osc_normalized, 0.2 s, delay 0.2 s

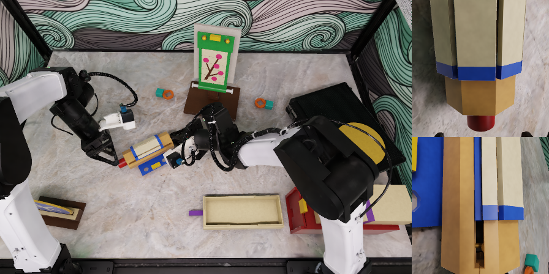R 362 75 38, 30 80 -52, 54 31 78, 24. L 294 240 60, -37 -43 -82, -72 -42 55, 57. Camera 11 -5 708, 47 -1 -88, 0 -100 1

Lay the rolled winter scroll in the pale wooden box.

[0.000, 0.000, 0.000, 0.000, 0.000, 0.000, 1.00, -0.017, -0.023, -0.051, -0.004, 0.002, 0.000, -0.23]
